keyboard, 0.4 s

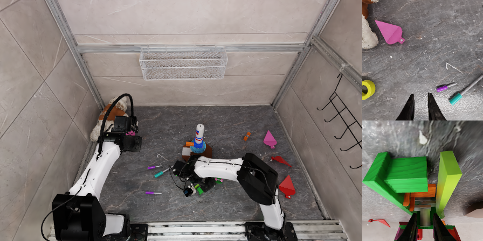R 138 861 342, 44 86 26, -50 0 86, 22. L -219 720 458, 3 87 50, 100 2 -10, 18. Camera 897, 0 77 64, 100 0 0

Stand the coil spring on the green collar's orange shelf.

R> a5 r19 s3 e1 j1 x1
